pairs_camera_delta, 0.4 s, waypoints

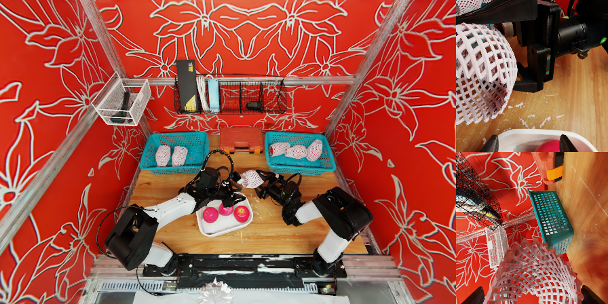R 135 124 873, -68 -51 52, -16 81 57, 77. L 57 185 811, 87 15 47, 30 61 -74, 52. Camera 875, -1 -64 -77

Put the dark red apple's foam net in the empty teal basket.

R: rotation rx=-0.1 ry=-0.1 rz=+0.1 grip=-5 | L: position x=+28 y=-33 z=+1 rotation rx=+2.3 ry=+3.9 rz=-9.4 grip=-1
